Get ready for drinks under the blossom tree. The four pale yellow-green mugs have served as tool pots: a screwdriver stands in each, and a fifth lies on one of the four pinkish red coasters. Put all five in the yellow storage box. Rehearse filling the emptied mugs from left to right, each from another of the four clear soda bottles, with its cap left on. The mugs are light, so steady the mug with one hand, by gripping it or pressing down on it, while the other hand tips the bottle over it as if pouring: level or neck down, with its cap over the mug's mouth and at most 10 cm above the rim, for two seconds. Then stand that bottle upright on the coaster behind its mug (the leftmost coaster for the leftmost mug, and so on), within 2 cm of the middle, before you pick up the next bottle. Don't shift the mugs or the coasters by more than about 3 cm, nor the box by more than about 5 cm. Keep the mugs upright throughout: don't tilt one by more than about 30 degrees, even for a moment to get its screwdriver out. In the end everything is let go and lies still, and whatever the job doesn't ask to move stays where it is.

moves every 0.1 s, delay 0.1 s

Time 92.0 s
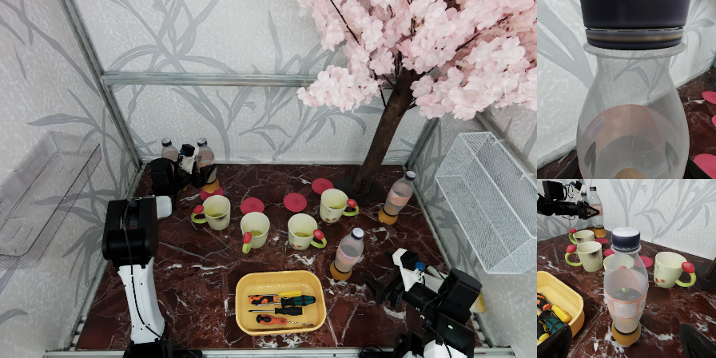C548 R573677336439524576578499563094 L449680430555512583583503444062

L501519497497497499490
L502516497498498499490
L502514497497498500490
L503514497497499500490
R498502505 L503514497497499500490
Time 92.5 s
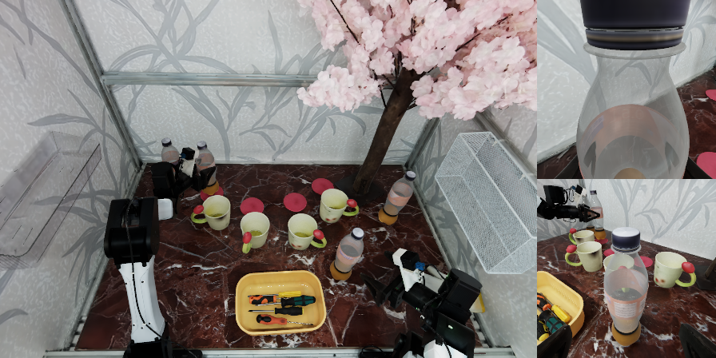C548 R573677336439524576578499563094 L448682430554512584584503446062

R495505510499500499500 L503513496497499500490
R488507522 L503513496496499500533
R484506532 L503513496496498500533
R489503534501505500500 L503511497497499499529
R494497535503509501500 L503509498497499499500
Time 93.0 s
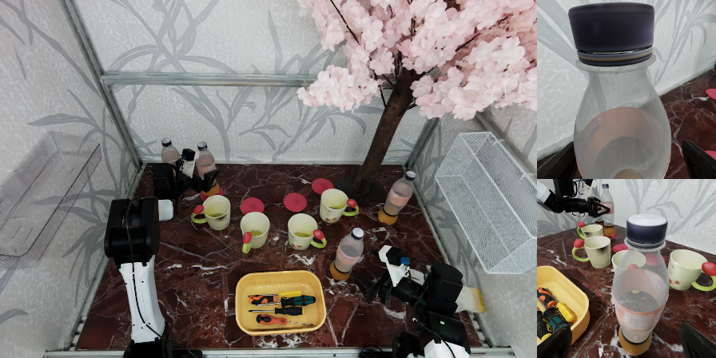C548 R566682339433528569572501570094 L449684430553512584584503446093

R496491535506511501500 L501505499
R494489529507509502500 L498503497
R494489525507508502500 L496501495
R498488521507508502500 L490491485
R498487518507506502500 L483479477
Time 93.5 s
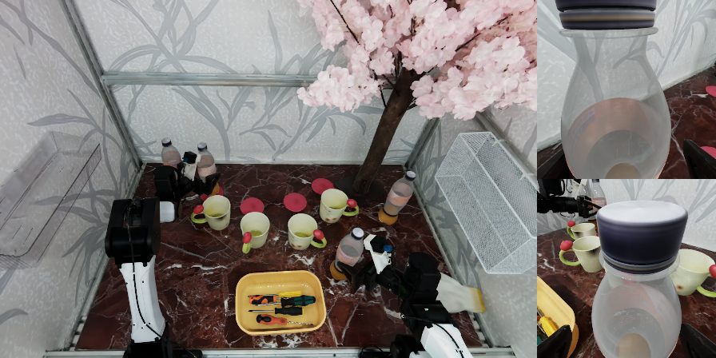C548 R561685348436529572575502566094 L449687428553514584584501447094

R499488514506505502500 L483472476
R501489509505504502500 L480459474502499500500
R501490506504503502500 L481456471501498500500
R502492504503502501500 L485463467498498499500
R501492503503502501500 L487466464496496498500
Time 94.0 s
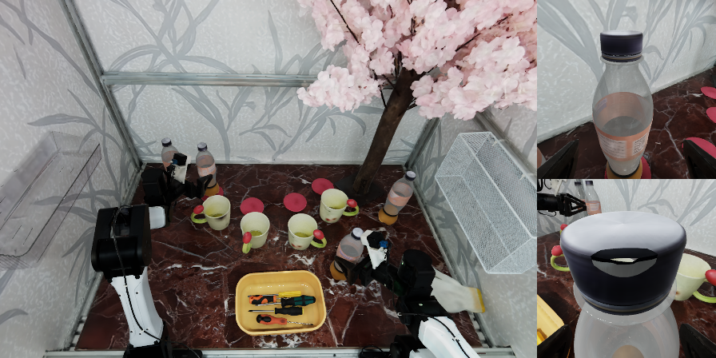C548 R560685352438527574577501564094 L443679419550515585586500450094

R501493503502502501500 L489470462494494497500
R501493502502502501500 L491474463492493496500
R500493502502501501460 L494478462491491496500
R500494501502501501460 L497484460490490496500
R500495501501500501460 L499491460489490496500
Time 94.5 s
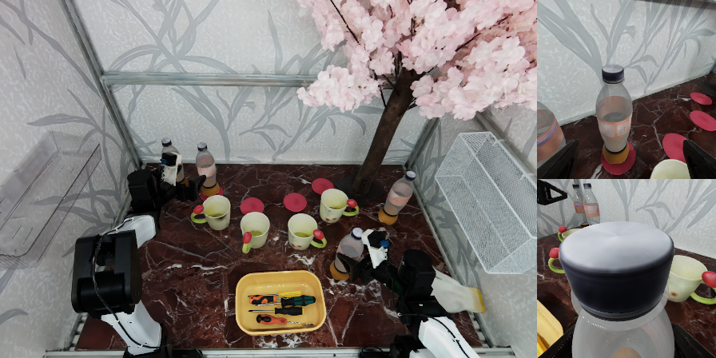C548 R561684352439526575578500563070 L442668405544517588590496456094

R500496501501500500460 L510501463489494497500
R499496500501500500460 L520508466490497498500
R499496500501500500460 L525515469490499499500
R500495501 L528516470491501499487
R500494501 L527513471493501500487
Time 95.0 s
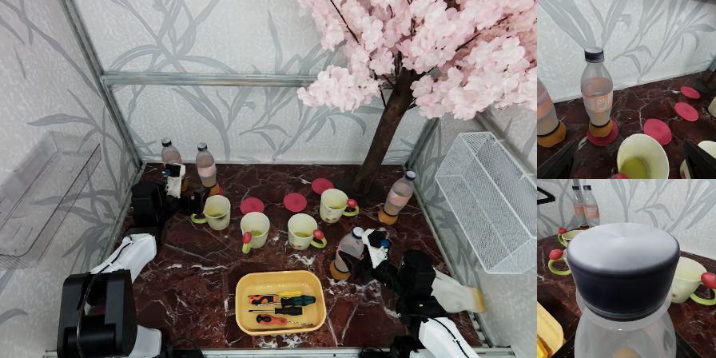C548 R560683352440525576578500562062 L449668391541526588591489461092

R500494501 L526510473494501500492
R500483501 L525510470494501500484
R500472502 L524509468495501500485
R500465502 L522509468495500500492
R500470501 L522510468495501500487
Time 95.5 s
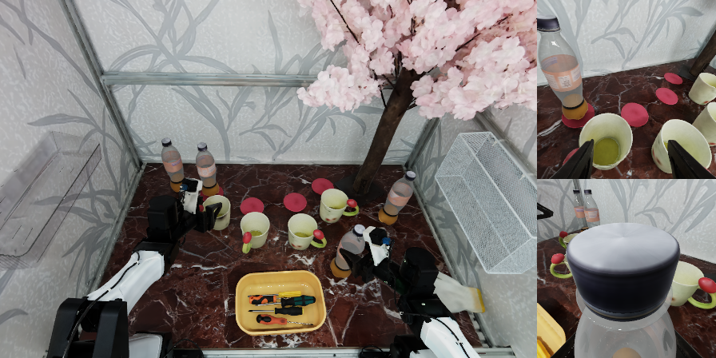C548 R560678353440524576578500562062 L461674380544532584590487458067

R500482499 L523511469494500500487
R500490498496500500490 L521513471494500500493
R500495498496500500490 L522513470494500499500
R500496498 L520513471495500499500
R500496499 L519512473495500500500
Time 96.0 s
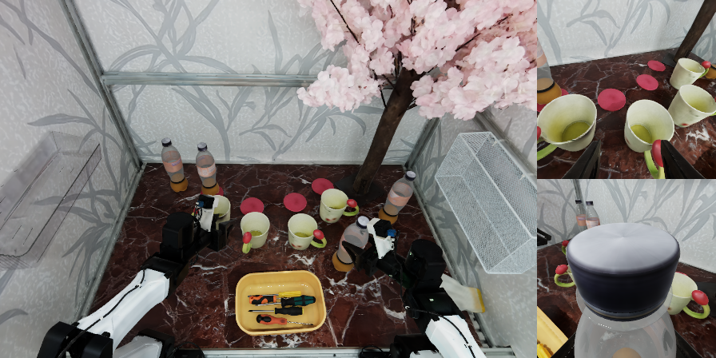C548 R560671353440524576578500562062 L473678368548537580587485454055

R500496500 L512507481497499500500
R500495500 L508508488497498500500
R500494500 L506510492498498500500
R500495500 L508510493
R500497500 L508507495499499499500
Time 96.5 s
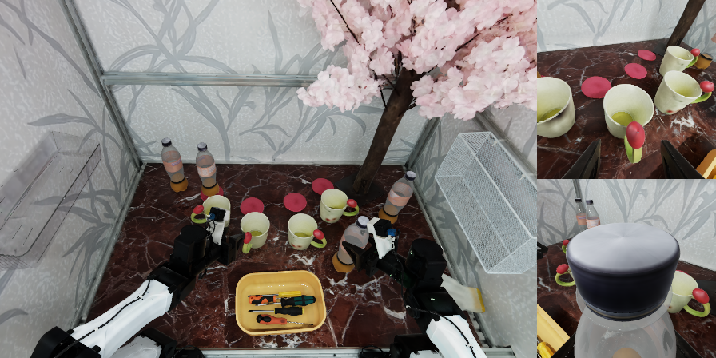C548 R560671352440525576578501562062 L480683360550541577587483453055

L507503498
L505501499
L505500499501499498500
L504499499
L503499502
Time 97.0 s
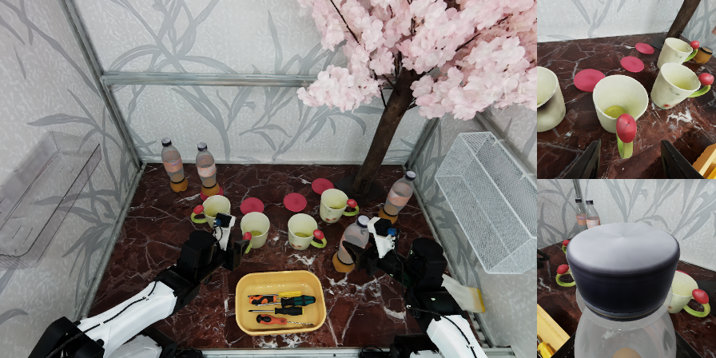C548 R560671352440525576578501562062 L483687359550542576586482453055

L503501503
L502500503
L501498502
L500494502
L500494501
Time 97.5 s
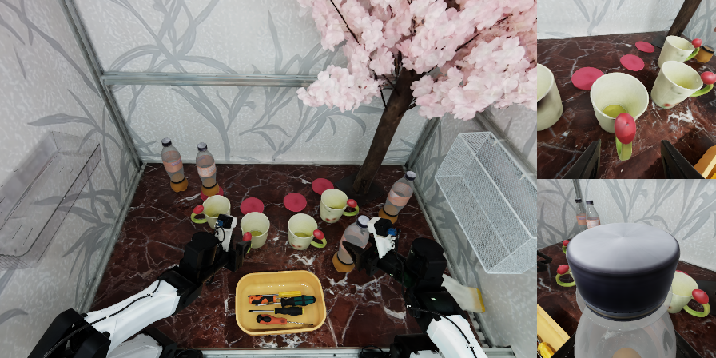C548 R560671352440525576578501562062 L484689359550542576587482453055

L500495501
L500496501
L500496500
L500496500
L500497500
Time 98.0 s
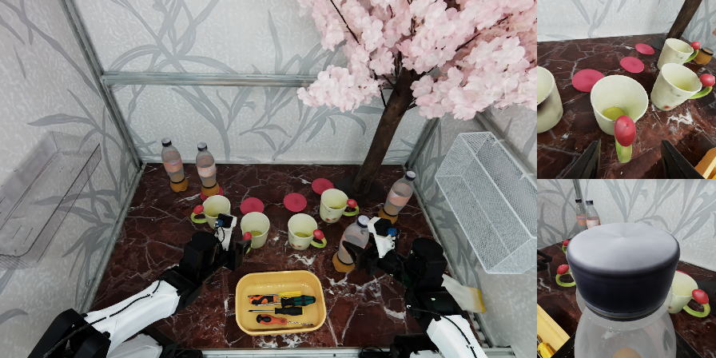C548 R560671352440525576578501562062 L484688359550541576587482454055

L500497500
L500498500
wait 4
R500498503503499496490 L502504504500502500500
R500496505506499492490 L504509508500503501500
R499493508510499486490 L508517512500504501500
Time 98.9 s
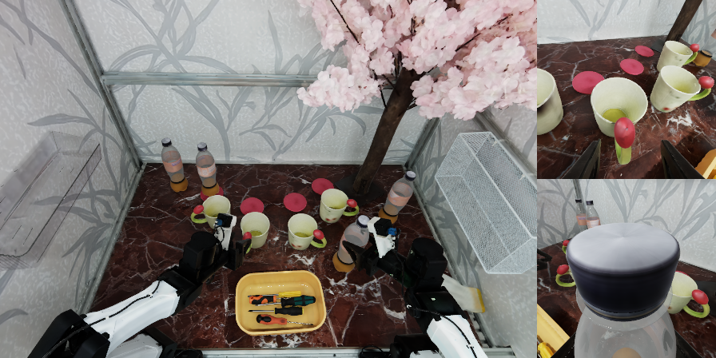C548 R560670353440525576578499562062 L484688360550540577586482453055

R499492511513499481490 L510522515500504501500
R498492513514498478490 L509518515502504500500
R498493514515499476490 L508512513503503499500
R496493514516499475490 L507505511504502499500
R494493514516498475490 L506503509503502499500
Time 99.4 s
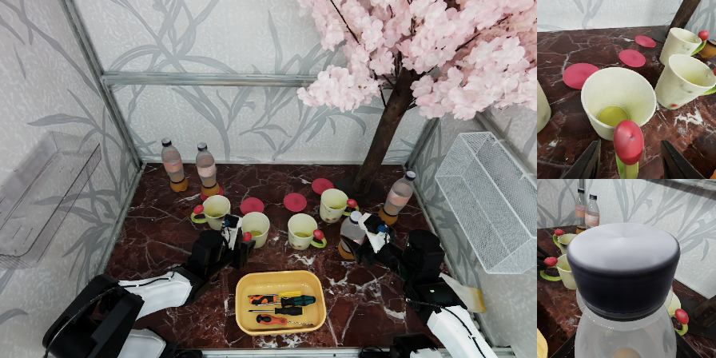C548 R558666356442526577573474563062 L487696364551543574585481452055

R492491515517498475490 L504502506
R491489517518498476490 L502501504
R487489517519498476490 L502499503
R486489518520497477490 L501500502
R482487519521496478490 L501502502
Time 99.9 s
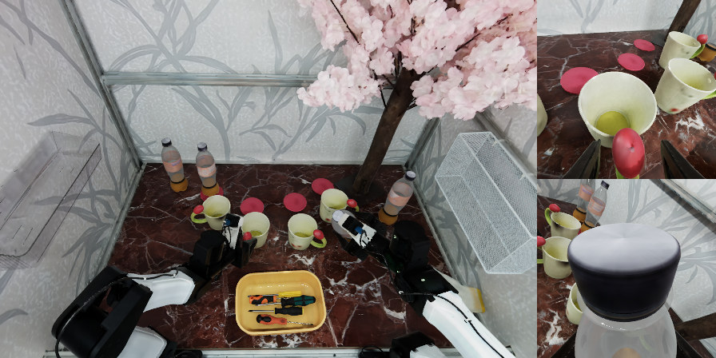C548 R552664360444528578557444560062 L488697365552541575585481451055

R479486521521496478490 L501502502
R474486522522495479490 L500502502500501501490
R470486523523494480490 L500501502500501501490
R469489525523493482490 L501499502501500500460
R468491525522492484490 L501498501501500500460
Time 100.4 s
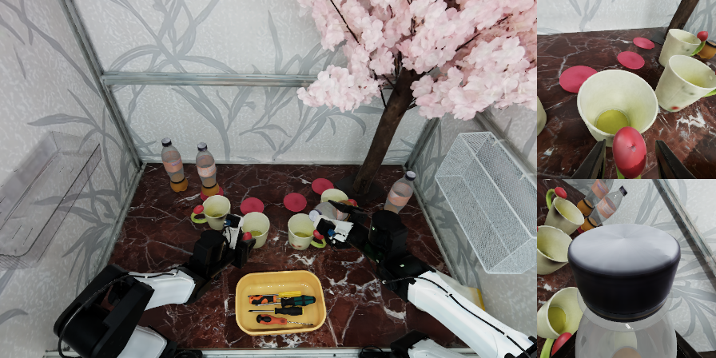C548 R541662367442525578534421551063 L488698365553541574585482450038

R467492526522492485490 L501498501501500500470
R466492525522492487490 L501498501501500500474
R466495525522492487490 L501497501501500500474
R467498525522493488490 L501498501500500500474
R468501526521494488490 L501498501
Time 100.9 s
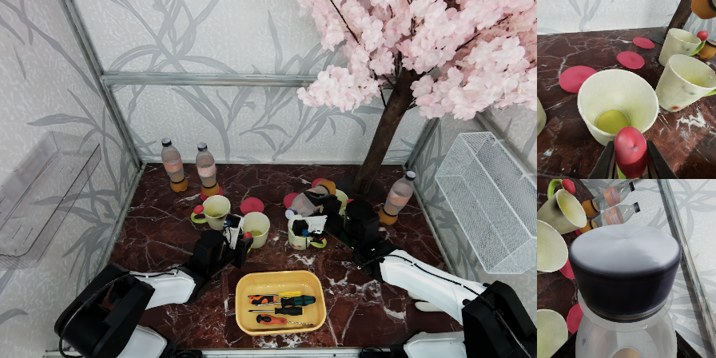C548 R527664376437520575513408536063 L488698366553541574585482450027

R469503527521494488490 L500498501
R471505528521495489490 L500498501
R473507528521496489490
R473509527520496489490
R474509525519496489490
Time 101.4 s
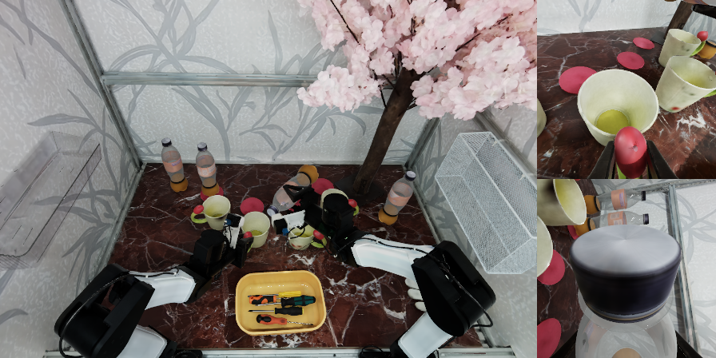C548 R514670387433515573496402517063 L488697366553541574585482450027

R482504518516497492490
R485504515514498494490
R487504512513498495490
R486506512511498495490
R488508510509498495490
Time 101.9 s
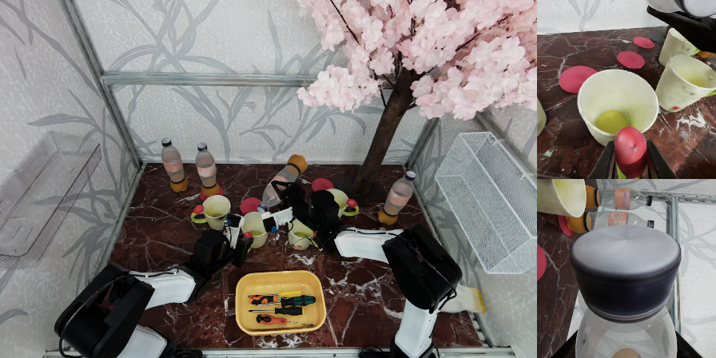C548 R507673394432510573487401501063 L488698366553542574585482450027

R491507507507498496490
R492506505507498497490
R492506504506498497490
R491508505506497497490
R491509505505497497490
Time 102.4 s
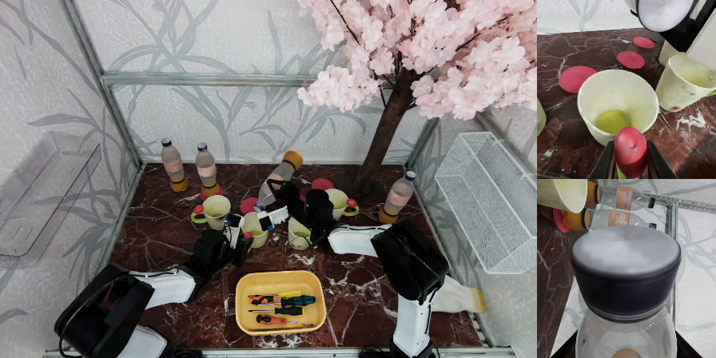C548 R504674397431507572484401494063 L488698366553542574585482450027

R491509504505497497490
R494508502504498497490
R496507501503499498490
R497506500
R497506499
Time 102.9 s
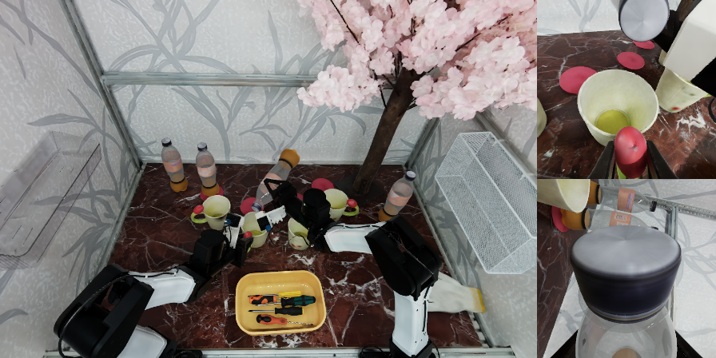C548 R502675398430506572482402490063 L488697366553541574585482450027

R497507500
R498507500
R498507500
R499504500
hold
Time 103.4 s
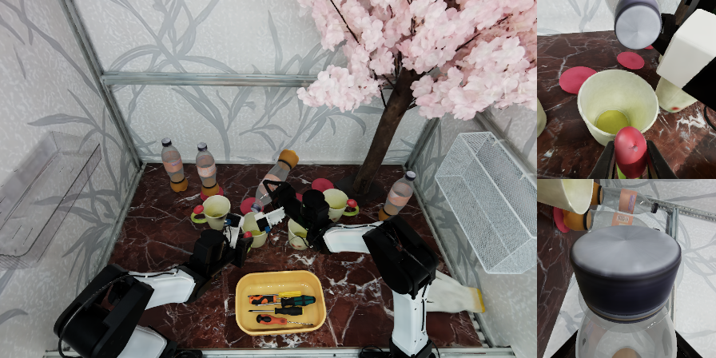C548 R502676398430506571481402489063 L488697366553541574585482450027

hold
hold
hold
hold
hold
hold
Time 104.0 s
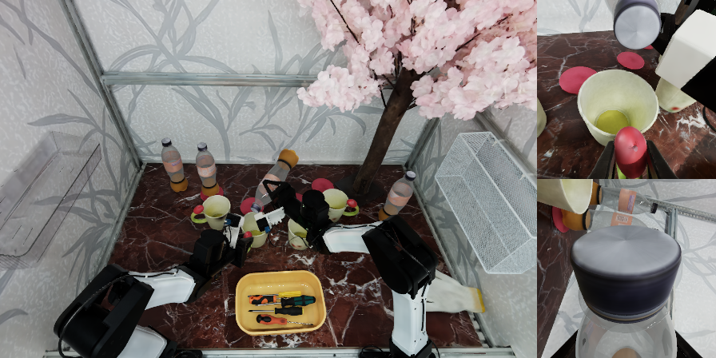C548 R502676398430505571481402488063 L488697366553541574585482450027

hold
hold
hold
hold
hold
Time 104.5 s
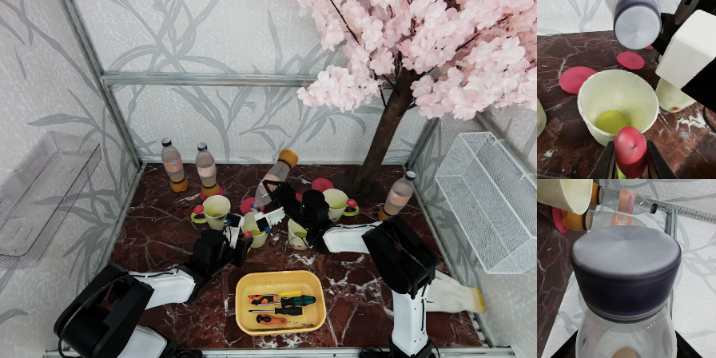C548 R502676398430505571481402488063 L488697366553541574585482450027

hold
hold
hold
hold
hold
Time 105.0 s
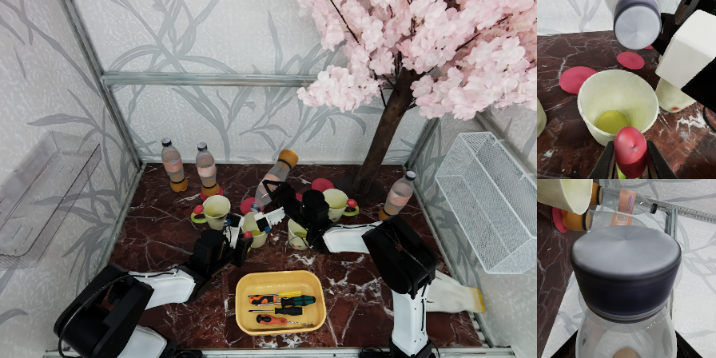C548 R502676398430505571481402488063 L488697366553541574585482450027

hold
hold
hold
hold
hold
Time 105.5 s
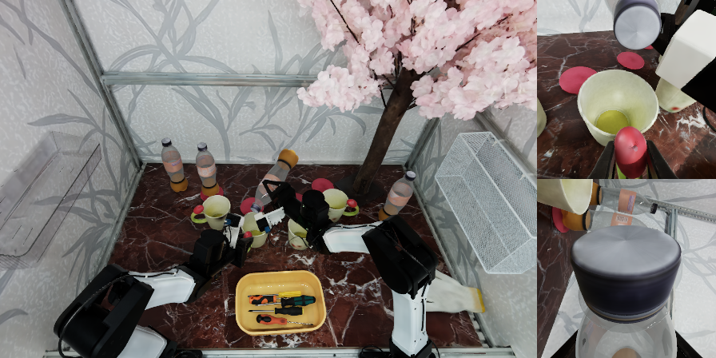C548 R502676398430505571481402488063 L488697366553541574585482450027

hold
hold
hold
hold
R502499503496499502490 L500500500500500500534
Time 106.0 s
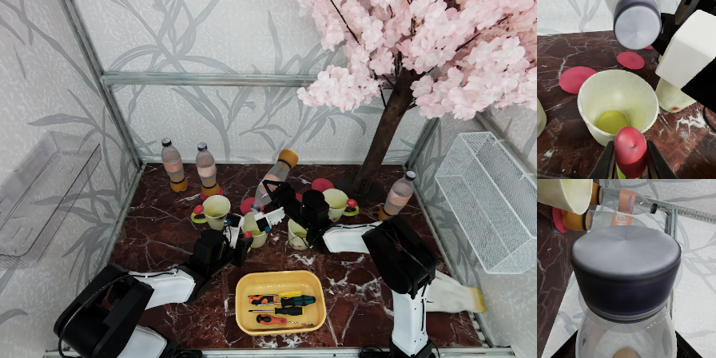C548 R502676398430505571481402488062 L488697366553541574585482450027

R504496506492498505490 L500500500500500500534
R505493510486498509490 L500500500500500500529
R506488514482499513490 L500502499
R504486516480501516490 L500495499502500499500
R501488514478502518490 L500487499504500498500
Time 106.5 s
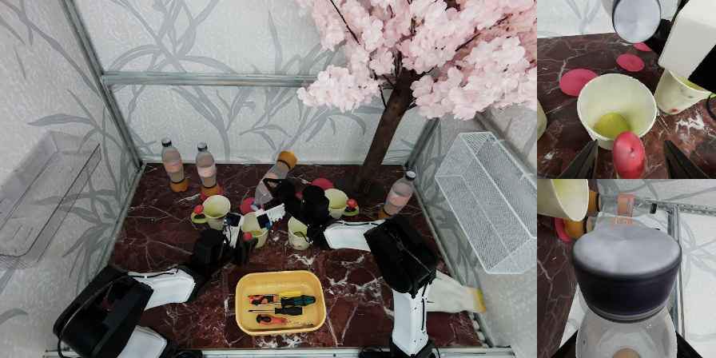C548 R502676400428509569488401500063 L488696366553540575584482450060

R496491512478503518490 L500473498508500496500
R494495511477504518490 L499464498510500494500
R493498511476505518490 L493464500510498495500
R492502510475506518490 L487469503509497496500
R491503510475505518490 L476481510506494499500
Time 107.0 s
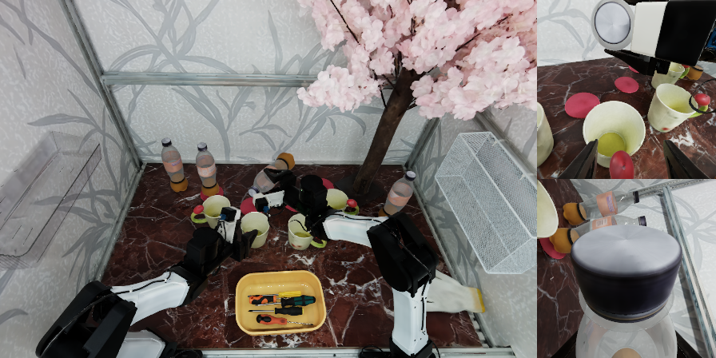C548 R500672404428510569509403524063 L487683367555527579584483448060

R492503510475506519490 L469490515504493501500
R494501511476506519490 L465496517503493503500
R495500511476506519490 L465497517503493504500
R495499510476505519490 L466496516503494504500
R494499510476505519490 L467495516503494504500
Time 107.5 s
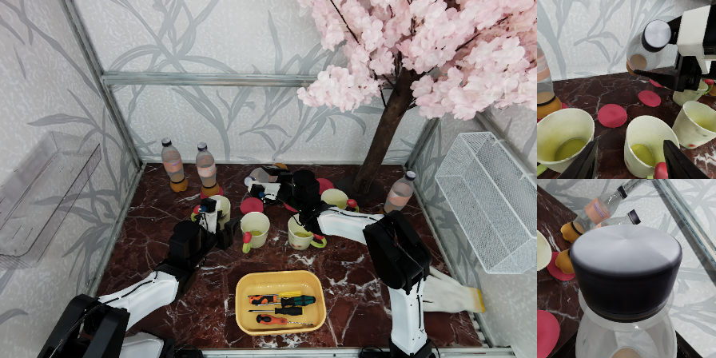C548 R496672407429515569530418548063 L473678373544521587590486458060

R493500510476505518490 L467497517502494504500
R492501509476505518490 L468499518502494504500
R492502509476505518490 L469504521501494503511
R492502509475505519490 L470508523500495503511
R492501509475505519490 L470508524500495503513
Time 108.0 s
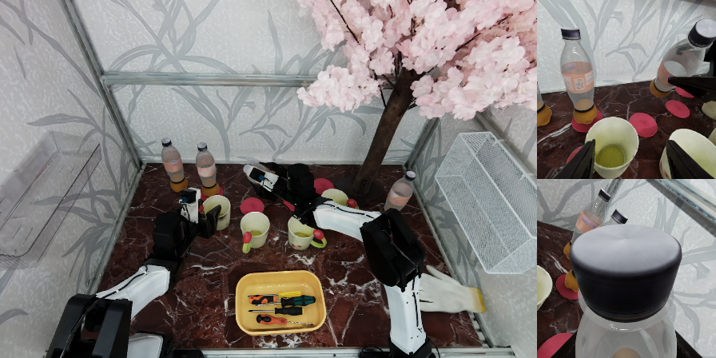C548 R492671410429518568547441566063 L457675381532519593595490469067

R492500509476505519490 L470505524500495503507
R492499508476505518490 L470503524501495503511
R492498508476505518490 L470504523501494502508
R492500507476505518490 L469506523501494502511
R492502507476504519490 L468507522501494503507
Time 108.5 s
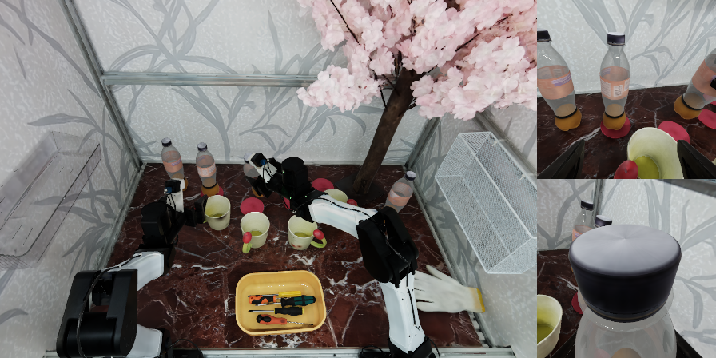C548 R489671413429521567561472574063 L443676390522518596597492479085

R493510505480503515490 L467506523501494503508
R494516504483503512490 L467505524501494503505
R497514502489502508490 L469507525501494503500
R498507501493501505490 L470510526501494503500
R498500501497500503490 L471515526501493504500
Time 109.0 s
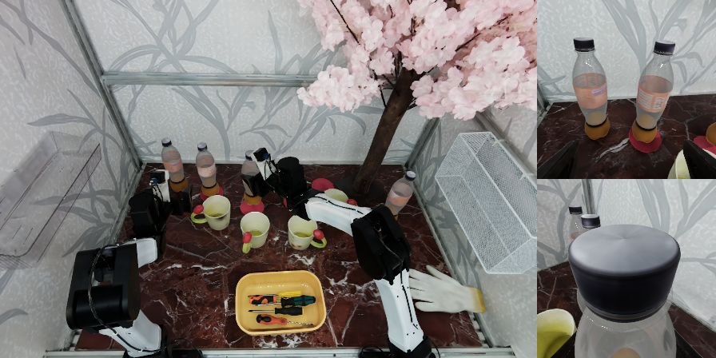C548 R487675415428525565567496574063 L429676400512516598599495489094

R499497501498500502490 L472517525501493504500
R499497501 L479515518500494503500
R499497501 L483513517500494503500
R499497501 L486511517501495503500
R499497501 L487513518500495503500
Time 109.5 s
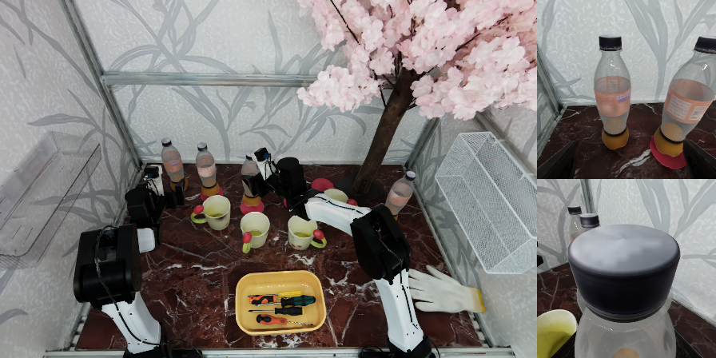C548 R487675415428525565567499574063 L420679408505514599600498495094

L488516515499495502500
L490515510498496502500
L492513509499496502500
L494513509498497501500
L495514510498497501500
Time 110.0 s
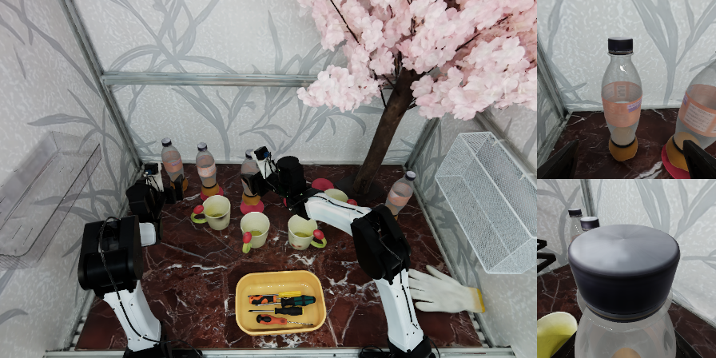C548 R487674415428525565567500574063 L417680413502512599600500498094

L496515510497498501500
L496516510497498501500
L498516508497498501500
L498517505497498500500
L499516503496498500500
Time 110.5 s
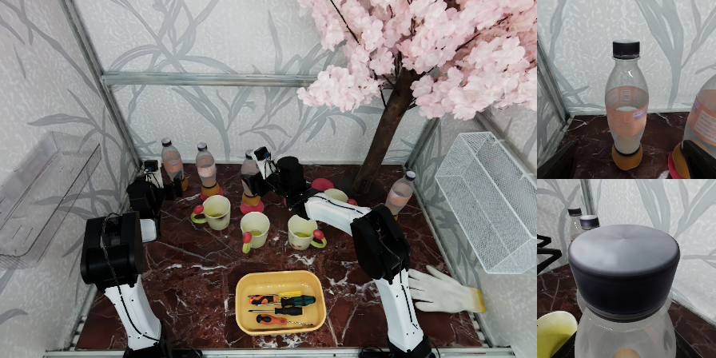C548 R487675415428525565567500574063 L416680416501511599600501499094

L500515502497499500500
L500514502497499500500
L501515502497499500500
L501514501497499500500
L501509501
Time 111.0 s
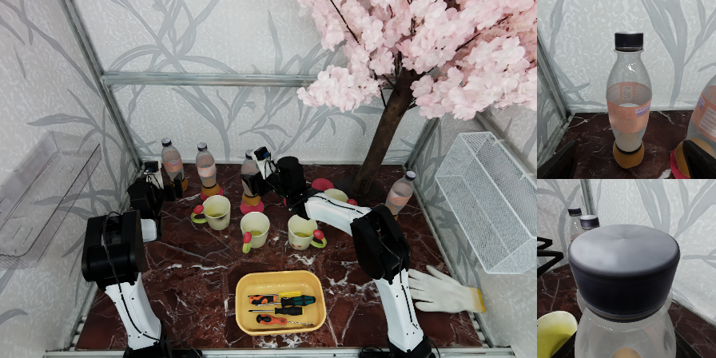C548 R487675415428525565567500574063 L415682416500512599600501500094

L500503500
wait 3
R500505500
R500510500
R500515500
R500519500
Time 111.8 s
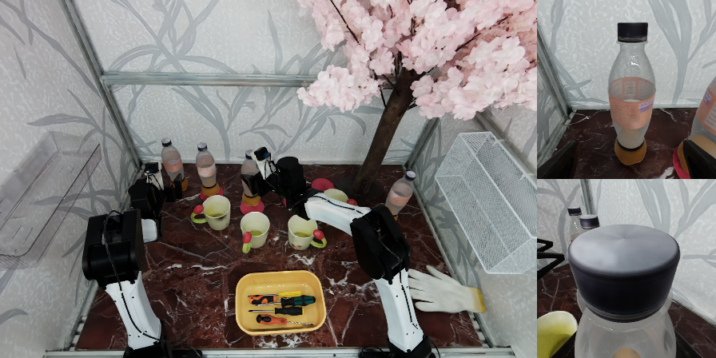C548 R487675415428525565567500574063 L415683416498513599600501501094

R501519499
R501519498
R502517498
R502515498
R502513498
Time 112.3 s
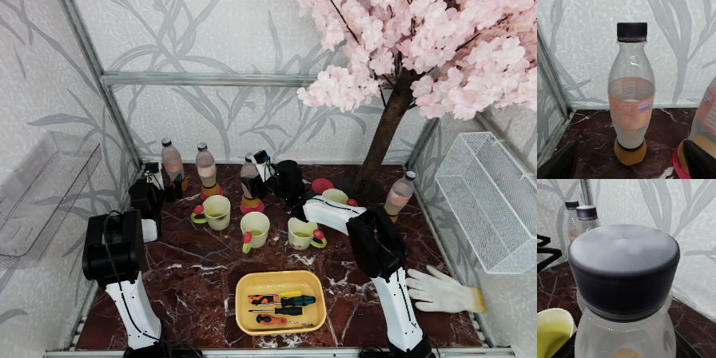C548 R487679415428525565567500574063 L415683416499513599600501501094

R502512498
R502511498 L501502507
R502511497 L502503515
R502511497 L502504529
R502510498 L501504537
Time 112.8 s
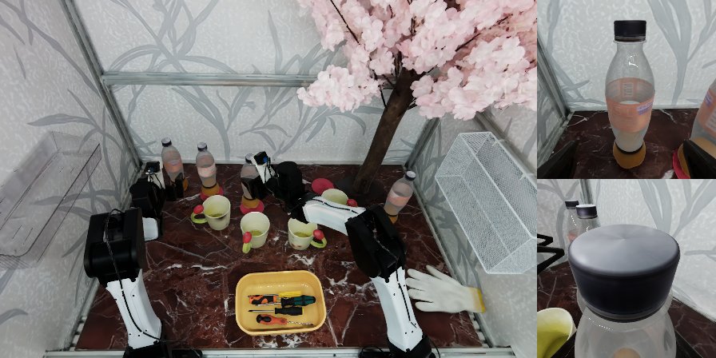C548 R487680415428524565567499574063 L416684419499513599600501501094

R501505499500500500533 L499505538
R500501500501500501533 L499507535
R500499500501500501529 L498508527497499499500
R501503499 L498508521497499499500
R506501495 L498508515497499499500
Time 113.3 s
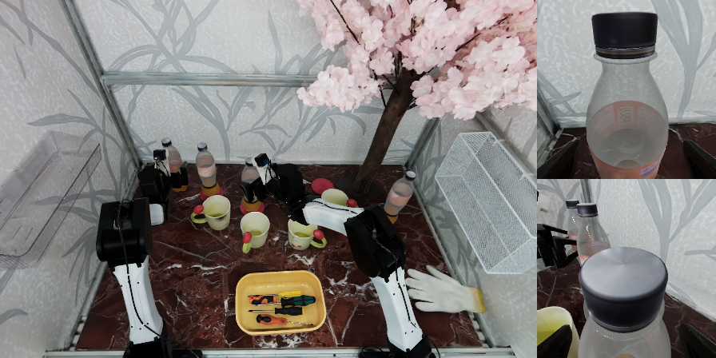C548 R487680415428522565567499574094 L416684433500511599600502500094

R510496491 L498507512
R518485485 L498506507
R524467481 L498505504
R531451479503500502500 L498504502
R536445481504501503500 L498503502
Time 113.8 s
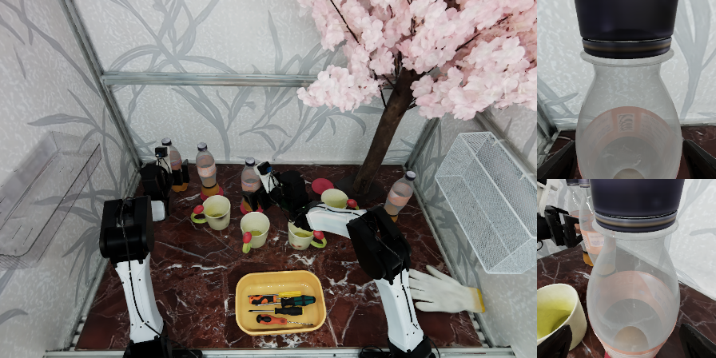C548 R491685409428528563566501575094 L416686437500513599600502500094

R541456484502501502500 L498503502
R543471485500501501500 L498503502
R544485485498501500500 L498503501499499499484
R544491484497501500500 L499503500499499499484
R542491483497500501500 L499502500500499499460
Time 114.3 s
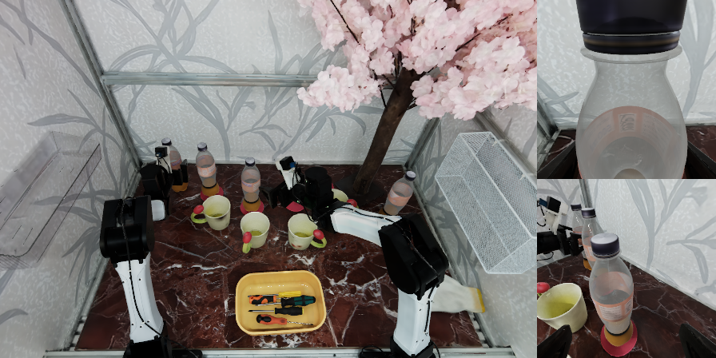C548 R507675404429526565568502573094 L416686437499514599600501501084

R541488482 L500500500500500500460
R538489478498498502500 L500500500500500500460
R535492474498497503500 L500500500500500500460
R529495468499495503493 L500500500500500500460
R524497464499493504493 L500500500500500500460
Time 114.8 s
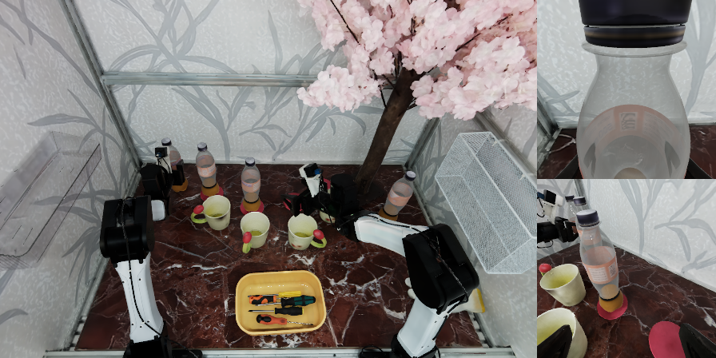C548 R524678398429530564569507572093 L415686437499514599600501501062

R523496464500493505484 L500494500
R524494465501494505487 L500487500
R526493466502495505481 L501476500
R526492467502495505488 L501465499
R525493467502496505484 L501459497
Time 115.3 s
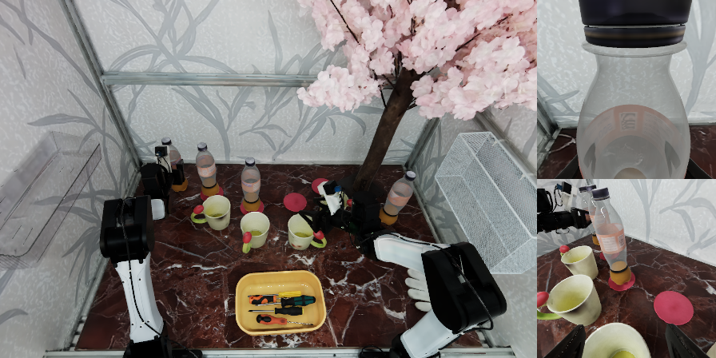C548 R535682384425530559565514575067 L415686438499516599600501501062

R525495466502496505490 L501452496
R524498465501496505495 L501453497505500501490
R523498468502497505500 L501457498506500501490
R515495476502497504500 L501464498507500501490
R511496480502497504500 L501468498506500501490
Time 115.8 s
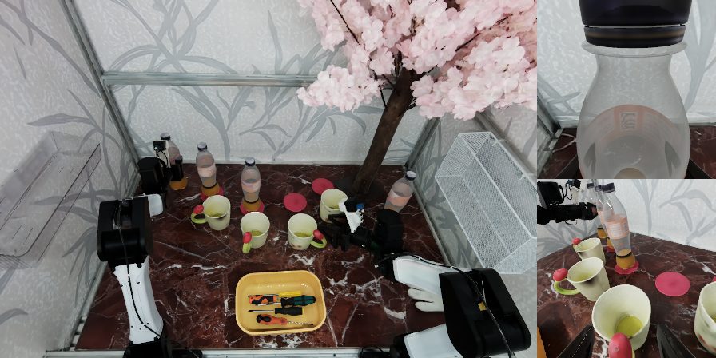C548 R547685372423527558563519575055 L415682437499520598600500501062

R509496483503497504500 L501467498507500501490
R510499483502498503500 L501467498507500501490
R509499485502499503500 L500468498507500501490
R505495489502499502500 L500474499506500501490
R501496493502499502500 L500486500504500501490
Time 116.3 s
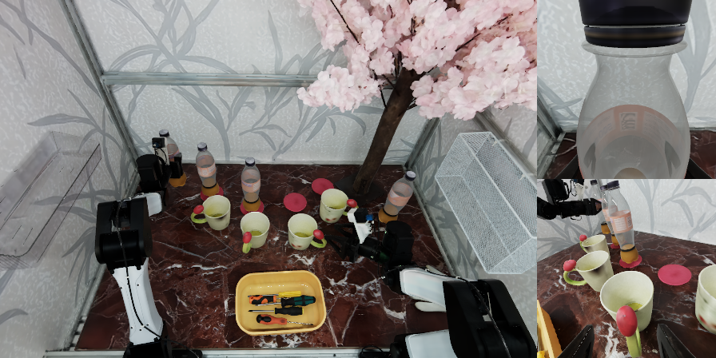C548 R551688366421524557562520576055 L416677437499517599600501501062

R499498497 L500496501
R498501499 L500503501
R497504500 L500503501
R497506500 L500503501
R497504499 L500504500
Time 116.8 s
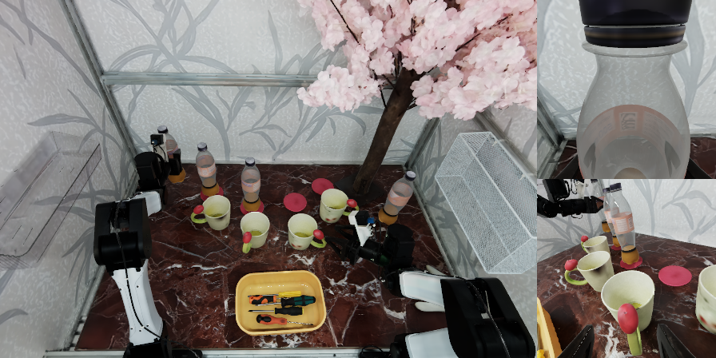C548 R551689365421522557561519577055 L416673437499514599600501501062

R498502500 L500504500
L500505500
L500506500
L500506500
L500506500
